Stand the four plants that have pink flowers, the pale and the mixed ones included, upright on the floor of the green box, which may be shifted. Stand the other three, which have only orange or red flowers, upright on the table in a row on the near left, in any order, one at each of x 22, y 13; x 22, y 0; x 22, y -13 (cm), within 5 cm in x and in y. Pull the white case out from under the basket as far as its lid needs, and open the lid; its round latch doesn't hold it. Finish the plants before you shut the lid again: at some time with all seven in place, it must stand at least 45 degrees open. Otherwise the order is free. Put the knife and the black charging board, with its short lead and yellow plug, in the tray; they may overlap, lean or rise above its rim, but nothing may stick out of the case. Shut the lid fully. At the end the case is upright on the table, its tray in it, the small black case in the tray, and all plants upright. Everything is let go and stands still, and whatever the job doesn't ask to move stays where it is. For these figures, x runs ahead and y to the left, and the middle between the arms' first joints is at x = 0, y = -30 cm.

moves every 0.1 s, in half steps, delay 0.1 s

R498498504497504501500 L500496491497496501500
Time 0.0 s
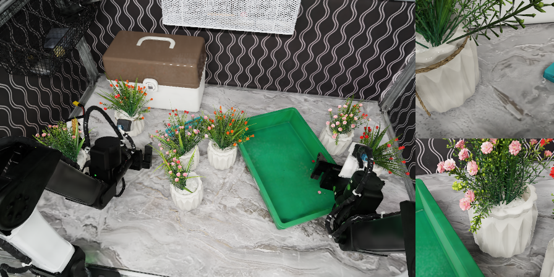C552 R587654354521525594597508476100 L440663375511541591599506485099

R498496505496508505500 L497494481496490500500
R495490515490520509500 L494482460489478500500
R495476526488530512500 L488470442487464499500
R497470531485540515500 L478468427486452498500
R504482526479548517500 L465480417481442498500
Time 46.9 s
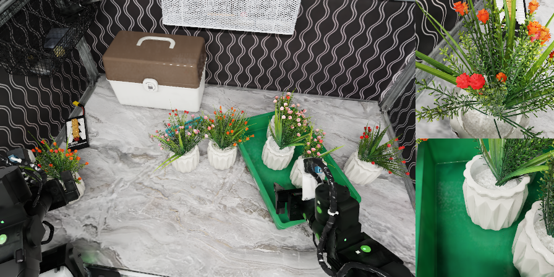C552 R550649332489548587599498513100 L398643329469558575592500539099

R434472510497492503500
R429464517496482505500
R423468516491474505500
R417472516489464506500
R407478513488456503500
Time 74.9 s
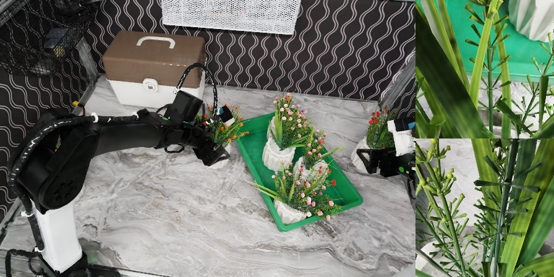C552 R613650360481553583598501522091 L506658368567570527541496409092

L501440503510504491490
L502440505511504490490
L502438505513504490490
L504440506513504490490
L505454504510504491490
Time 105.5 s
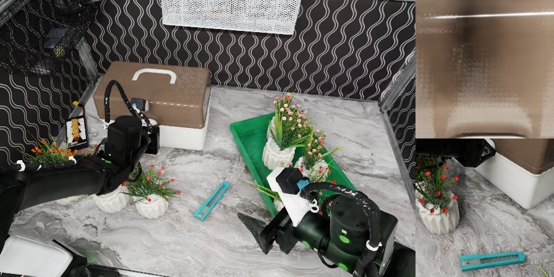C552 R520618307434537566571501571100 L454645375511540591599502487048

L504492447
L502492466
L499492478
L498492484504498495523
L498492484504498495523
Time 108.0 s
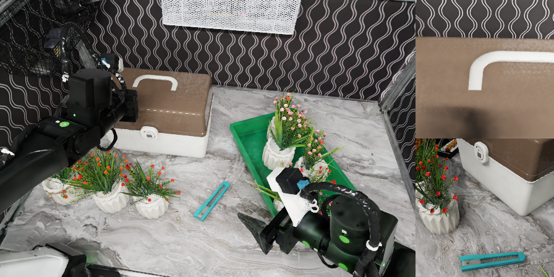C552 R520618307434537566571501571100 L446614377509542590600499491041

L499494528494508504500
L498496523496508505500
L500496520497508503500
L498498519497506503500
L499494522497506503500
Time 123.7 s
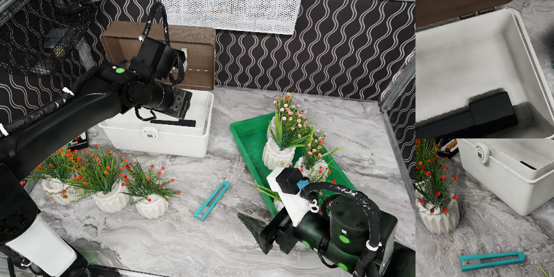C552 R520618307434537566571501571100 L477623375525577559592501460061

L533540412467520516500
L534540414467520516500
L535542417466520518500
L534548419465520520500
L534552419464520521500
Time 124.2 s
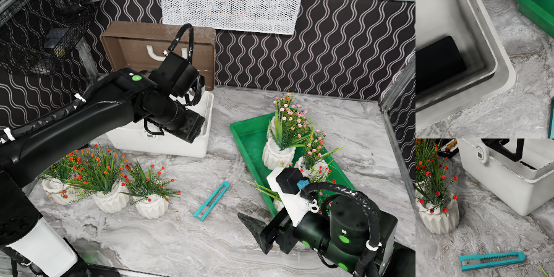C552 R520618307434537566571501571100 L485630359524588541585501447061

L533552416463520523500
L531548420466518522500
L526542426469516521500
L516536439474512519500
L511530450477508518500
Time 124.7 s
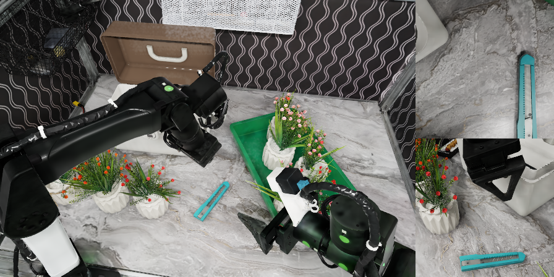C552 R520618307434537566571501571100 L493638345519596523577501436061

L508526458479508517500
L508524462480506515500
L505522463483506514500
L500518470484504512500
L501516472486504511500
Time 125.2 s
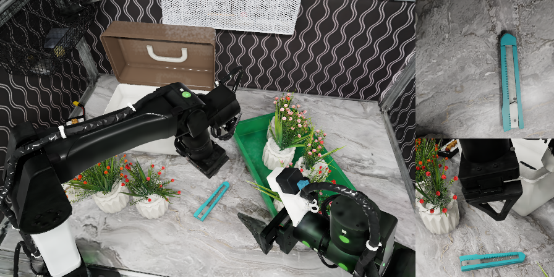C552 R520618307434537566571501571100 L496641339513598515573500432061

L502514477486502511500
L502516475486504511500
L503518473486504511500
L500516476488502512500
L497512481489502510500
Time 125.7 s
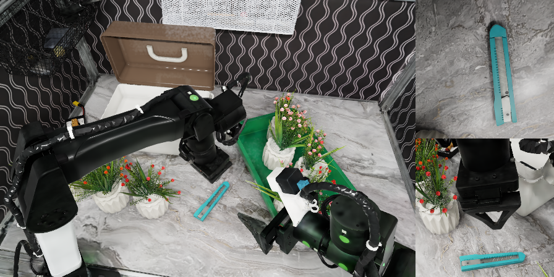C552 R520618307434537566571501571100 L497642336511599512571500430061

L495510487490500509500
L493508490492500508500
L493508490492500508500
L493508490492500508500
L495508491492500508500
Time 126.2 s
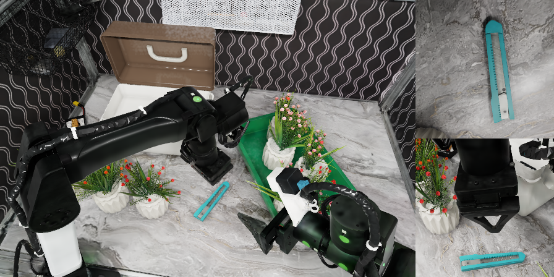C552 R520618307434537566571501571100 L497643335510599510571500429061

L496506494494500504500
L498502495
hold
hold
hold
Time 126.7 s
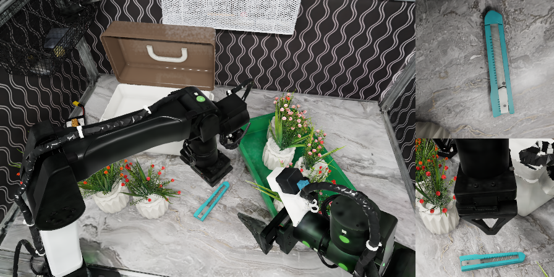C552 R520618307434537566571501571100 L497644334507600507571500429061

hold
L502506501503498499500
L504514500503496497500
L509536495507492494500
L512556492508488492500
L517564492512484488500
L526558501519482482500
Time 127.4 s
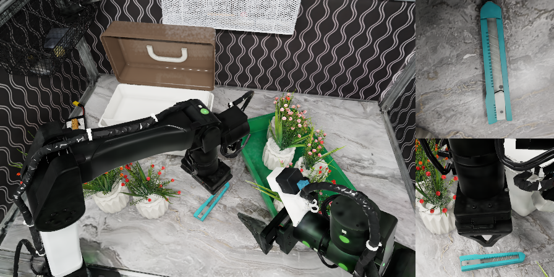C552 R520618307434537566571501571100 L497652331505600506573500432061

L529552508522482479500
L532550512524482480500
L528526517521486481500
L522524519518490484500
L517522521515492487500
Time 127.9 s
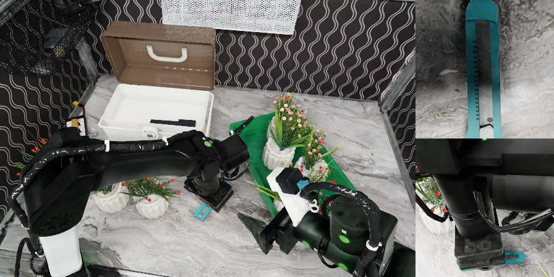C552 R520618307434537566571501571100 L499666329509599512579500438061

L511526516513494490500
L505526513510496493500
L504528511509498495500
L502528510507498499500
L501524507506500501500
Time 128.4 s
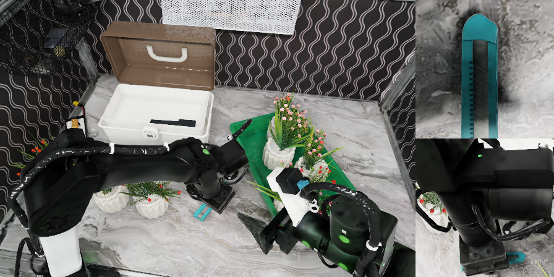C552 R520618307434537566571501571100 L501670330513598516580499440061

L499526506
L498528505
L496530505
L494528504
L494526504
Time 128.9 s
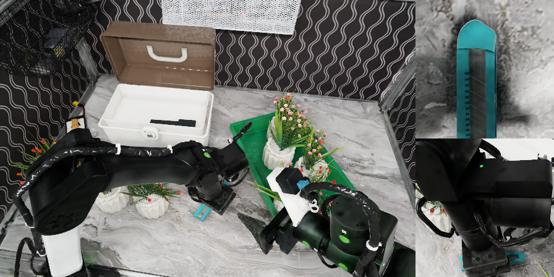C552 R520618307434537566571501571100 L502673330514598516580499440061

L494520504
L494518504
L494516504
L492516503
L492514503
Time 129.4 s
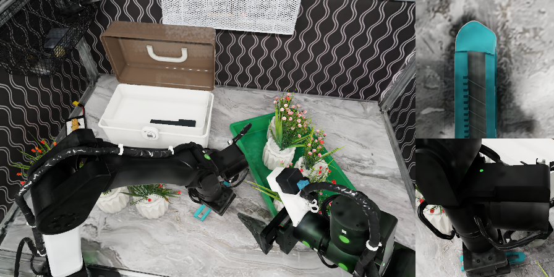C552 R520618307434537566571501571100 L502674330514598516580498440061

L492514503
L492512503
L497506503
hold
hold
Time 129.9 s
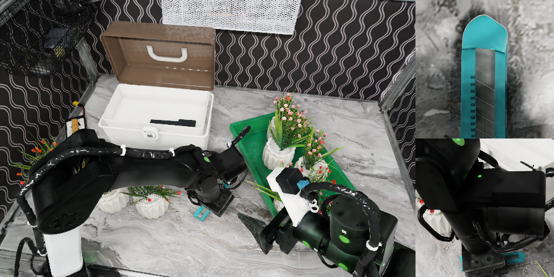C552 R520618307434537566571501571100 L501675331513598518580500441061

hold
hold
hold
L500500500500500500460
L501500498500500500460
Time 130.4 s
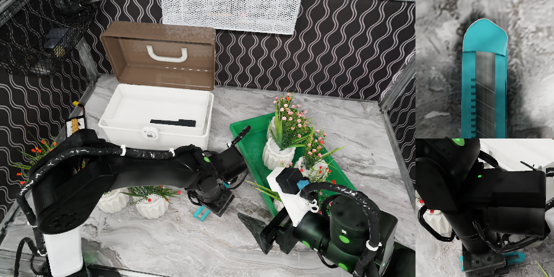C552 R520618307434537566571501571100 L501675331513597518580501441051

L501500498500500500460
L498500499500500500474
L500500500500500500475
L500500500500500500475
L498492504
L496484509
L492462518
L489438526
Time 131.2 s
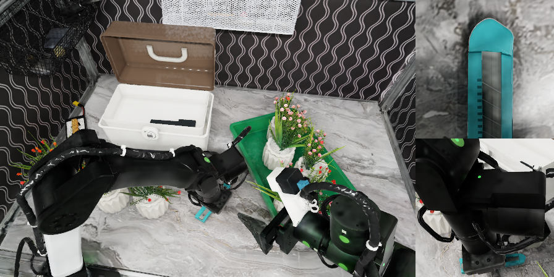C552 R520618307434537566571501571100 L501675331513598518580501440026

L485414533500494496490
L487394534503488493490
L481384522505478489490
L478380514505470489490
L469380510506460487490
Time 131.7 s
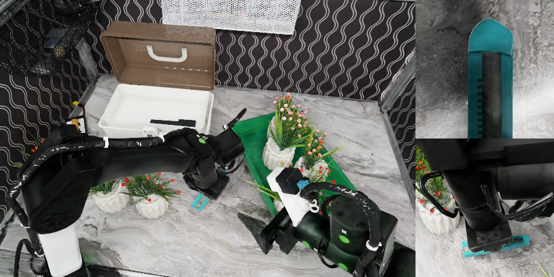C552 R520618307434537566571501571100 L498664336512597519583501445026

L464384512506452487490
L459388513507446488490
L458388516508442486490
L455394524508440486490
L450398530508440486490
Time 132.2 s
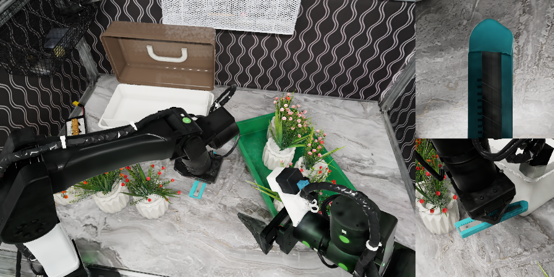C552 R520618307434537566571501571100 L494647338511596526595497469026

L445402539508440486490
L444406543506440485490
L441412548506440485490
L440416552506442485490
L441424555506444487490
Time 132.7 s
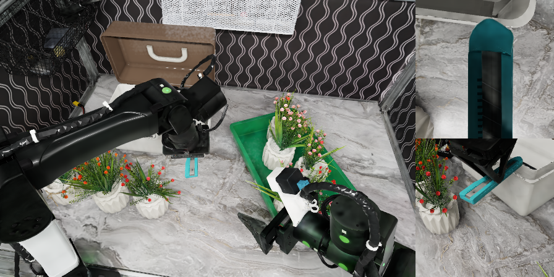C552 R520618307434537566571501571100 L486634347508594532599490504026

L442434557504446486490
L443446560503446488490
L444460563500448491490
L446468563500448491490
L445468565500448491490
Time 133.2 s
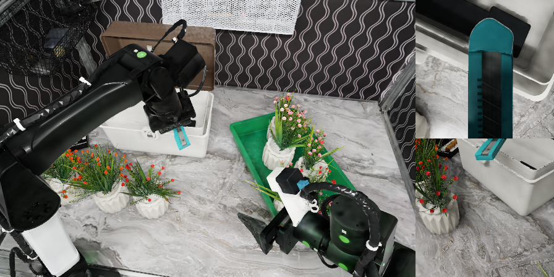C552 R520618307434537566571501571100 L476624361504593537592482535026

L443474564500446489490
L445478565500444489490
L446492563500444491490
L448500564500444491490
L447512562500444491490
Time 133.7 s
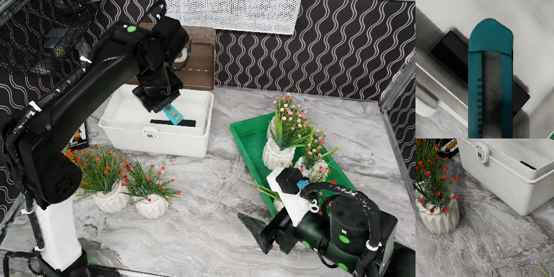C552 R520618307434537566571501571100 L467622375498593537574476563026

L447520562500444491490
L449528561501446492490
L454532560501448494490
L459536558502450495490
L462538562503452493490
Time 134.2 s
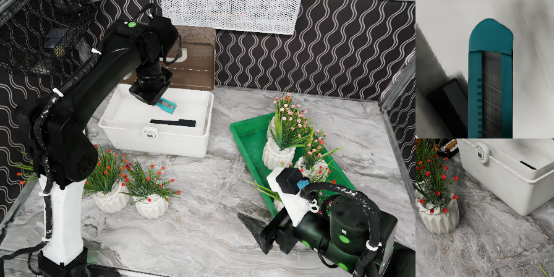C552 R520618307434537566571501571100 L458630388490594533549475584026

L468542552505460493490
L475544548507468494490
L486544537508480497490
L493550532505488498490
L495548526504492500490
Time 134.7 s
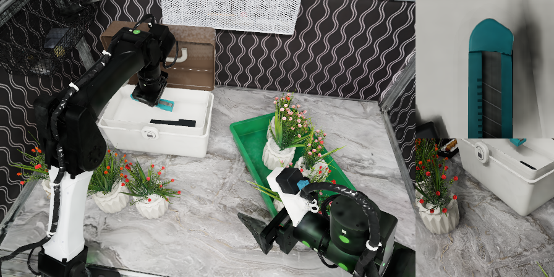C552 R520618307434537566571501571100 L454640396487594531531474591026

L493542525504494500490
L490528522504494500490
L491518520504494500490
L489510515504494502490
L490508509
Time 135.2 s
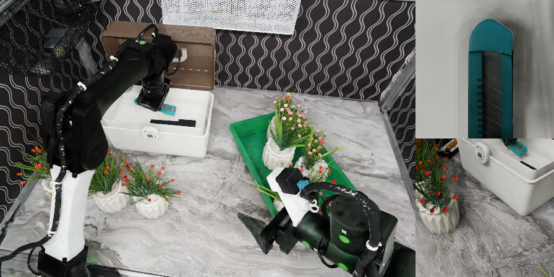C552 R520618307434537566571501571100 L455647399487594532530473591026

L489506504499496502518
L488504503499496502518
L488504503499496502516
L490502502
L493500501
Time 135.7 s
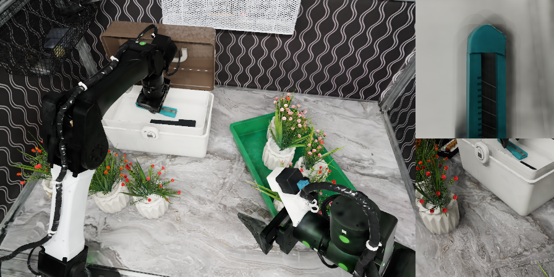C552 R520618307434537566571501571100 L454648400486594532529473592042

hold
L498492499
L499486497
L499470493
L499454488
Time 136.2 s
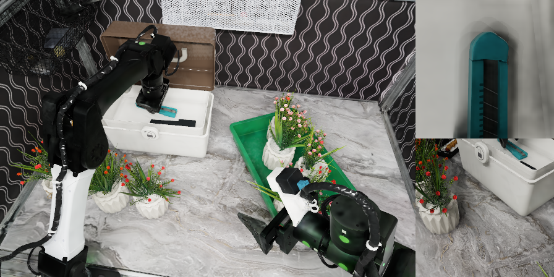C552 R520618307434537566571501571100 L454647400486594532529473592042

L498442484
L497440477
L496452474
L498466475
L498476479
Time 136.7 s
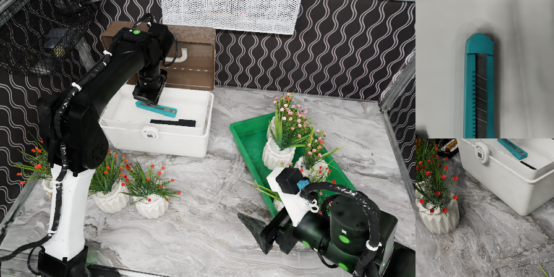C552 R520618307434537566571501571100 L453639399486593533528472592042

L502478486
L503480488
L504478491
L505478493
L505478493
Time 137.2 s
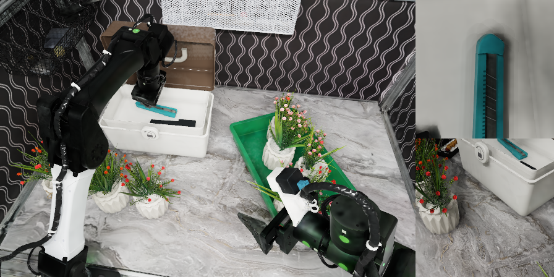C552 R520618307434537566571501571100 L453639397485594531528474592042

L504480495
L502486495
L502488496
L501488498
L501488498
L501488498
L501488498
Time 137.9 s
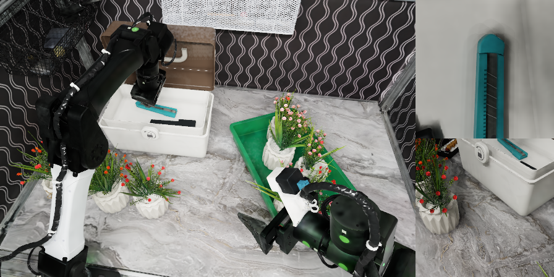C552 R520618307434537566571501571100 L452638397485594531528474592042

L501492498
hold
L502504501
L502506501
L502506501
L502504501
L500504500
L500504500
L500504500
L500504500
L500504500
L499498493
L498492486
L490476469503502503500
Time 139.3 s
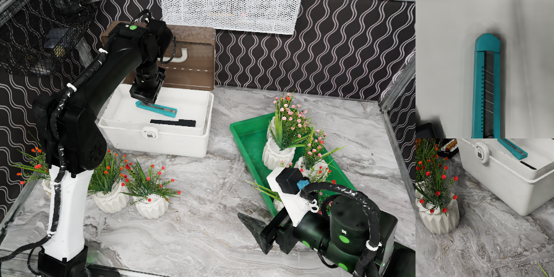C552 R520618307434537566571501571100 L453636397486594532528473592042

L480460452505502504500
L464442449516506509500
L449432458524508515500
L434444471529512524540
L425456487533514530540
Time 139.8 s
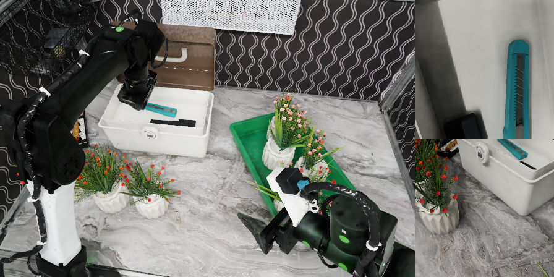C552 R520618307434537566571501571100 L447629385482592536532471590052

L418474492531516533532
L411478498530518537513
L410484500524520535507
L413488499520524535500
L417498494512526532500
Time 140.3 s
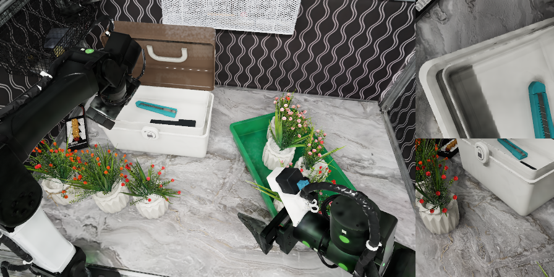C552 R520618307434537566571501571100 L432626378471582549547468582094

L422506489506528531500
L424512488501530531500
L425514487500532530500
L425514491499532532500
L435510500500530530500
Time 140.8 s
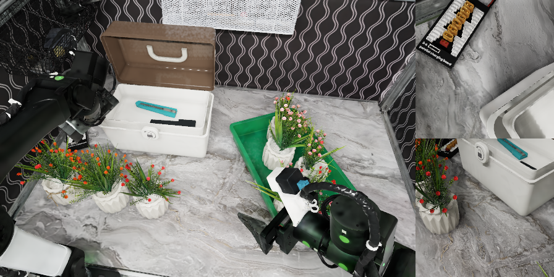C552 R520618307434537566571501571100 L415630371464578552563479575094

L452504509502526525500
L460500515503524523500
L467498516505520519500
L468496514505516518500
L474496515504514515500
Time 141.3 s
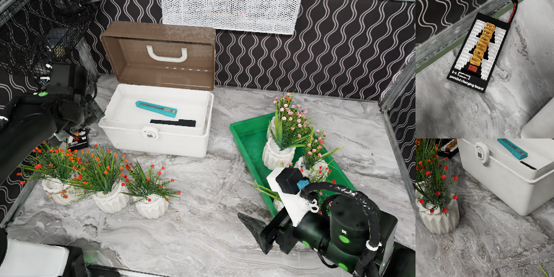C552 R520618307434537566571501571100 L405633369459574553574493567094

L476494514505512513500
L481494513506510511500
L481496513507508510500
L481494513507506510500
L478494514507506510500
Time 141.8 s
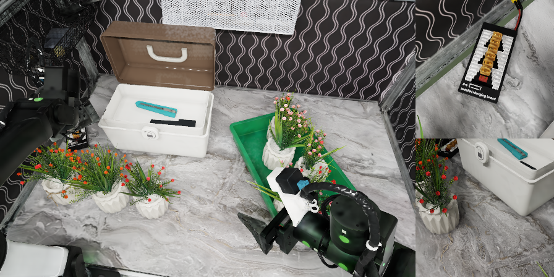C552 R520618307434537566571501571100 L401634369457572555578499563094

L482494512508504508500
L486494511508504506500
L493492512507502503500
L495492511507502503500
L495492511508500501500
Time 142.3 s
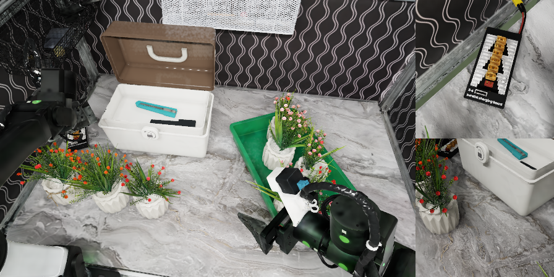C552 R520618307434537566571501571100 L399634370456571555579502561094

L495492511508500501500
L494492508506500501500
L496496505
L498498504
hold
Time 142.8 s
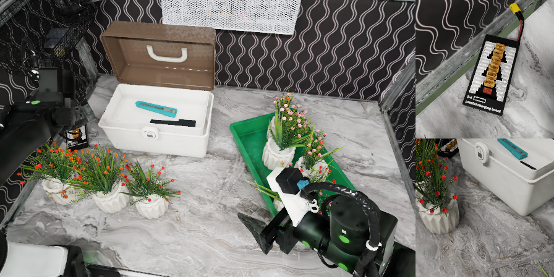C552 R520618307434537566571501571100 L398633371455568557579500561094

hold
hold
hold
L498510499500504500500
L496518500498506499500
L487538505498514499500
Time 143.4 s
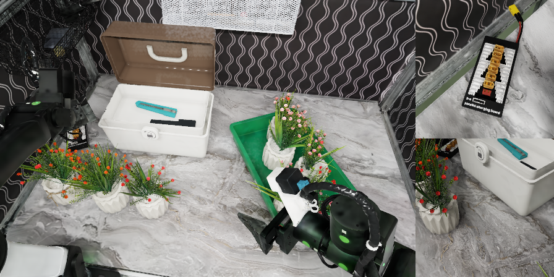C552 R520618307434537566571501571100 L398634371455568558579501561094

L482550512499522497500
L480562522497528497500
L482564531500532496500
L486564546500534496500
L488572552498534495500
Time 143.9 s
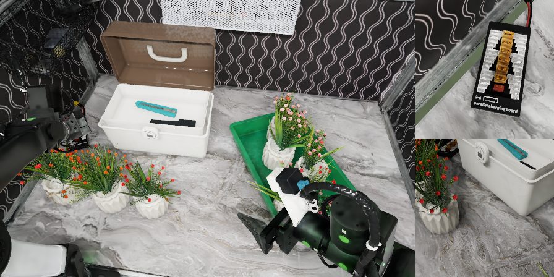C552 R520618307434537566571501571100 L392645371462571559585501553094

L490568561496530494500
L492562568498526495500
L491556575500522496500
L486544581502518496500
L490516568507512499500
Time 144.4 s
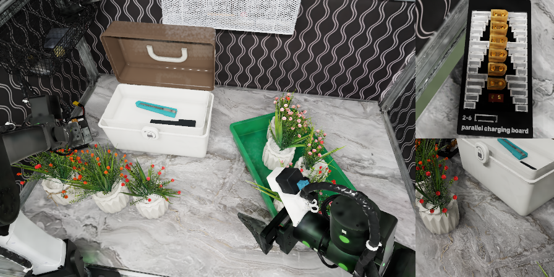C552 R520618307434537566571501571100 L389662378473577558591501541094

L490514561507510499500
L492518553507508499500
L489526554505506498500
L490532543
L493526536
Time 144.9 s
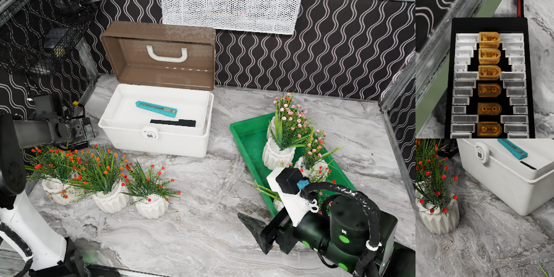C552 R520618307434537566571501571100 L387667386476577560593501537094

L494518534
L495512531
L496510529
L495514526
L496516524
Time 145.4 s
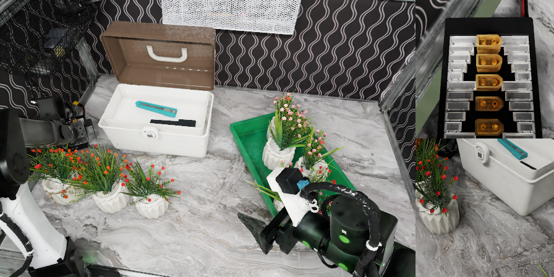C552 R520618307434537566571501571100 L386671388476576560593501537094

L497514523
L497512521
L497512521
L498510519
L499510517
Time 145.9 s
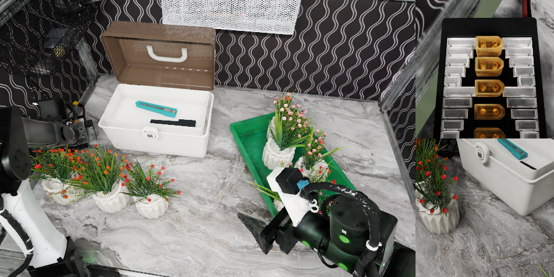C552 R520618307434537566571501571100 L385673389476576561593501537094

L497506516
L497506516
L498506514
L500506515
L501506513
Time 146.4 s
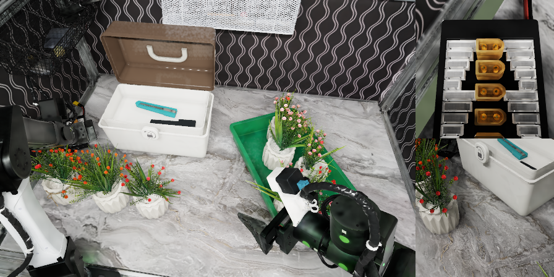C552 R520618307434537566571501571100 L385674390476576561593500537094

L500502509
L500500504
hold
hold
hold
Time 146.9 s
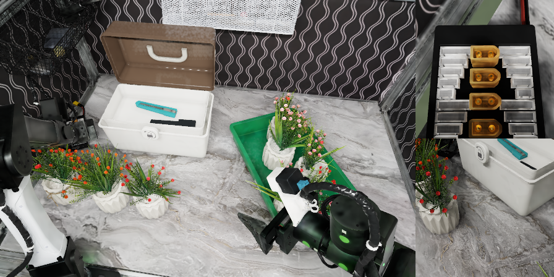C552 R520618307434537566571501571100 L385674392477575561593499536094

L500500500500498500460
L500500500499500502460
L500500500500500500460
L500500500500500500460
L500500500500500500460
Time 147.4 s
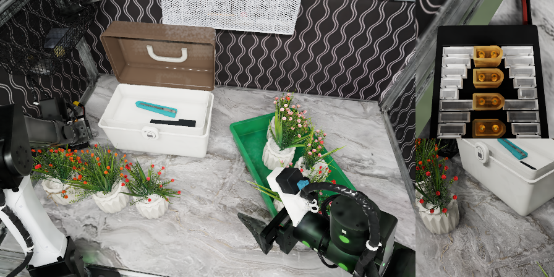C552 R520618307434537566571501571100 L385674392477575561593500536066

L500500500500500500460
L502492496
L504484491
L508460482
L513438471
L516416459502504501490
L520404454505508502490
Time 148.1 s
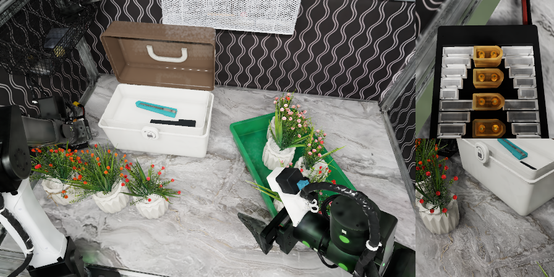C552 R520618307434537566571501571100 L386671390477576561593500536066

L523412442508518501490
L525428433508526501490
L524438425508532501490
L528438427510538502490
L533434431514542502490
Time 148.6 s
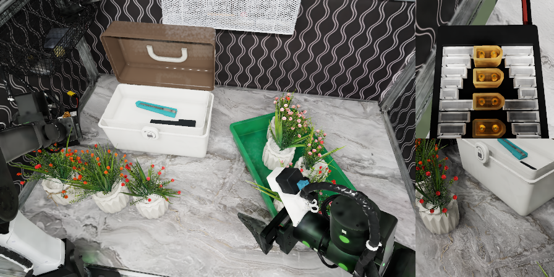C552 R520618307434537566571501571100 L388655380483571568597499526066

L538432434516546503490
L544436434517550501490
L551438435515554500490
L563440442513558501490
L575440448510562502490
